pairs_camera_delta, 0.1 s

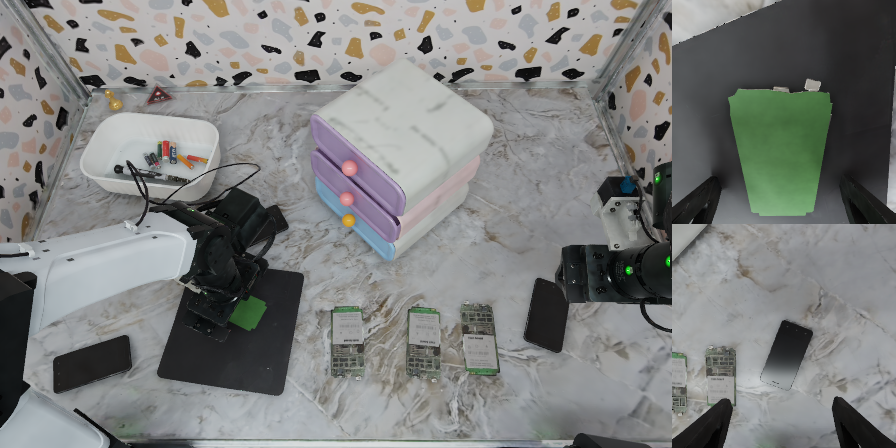R 338 71 574, 3 18 98, 100 1 -3, 72. L -165 133 712, 0 49 87, 43 -79 44, 89. Camera 697, -2 -50 -87

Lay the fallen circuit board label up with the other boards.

R: position x=+0 y=+0 z=+0 grip=-1 | L: position x=+0 y=+0 z=+0 rotation rx=+0.0 ry=+0.1 rz=+0.2 grip=+1
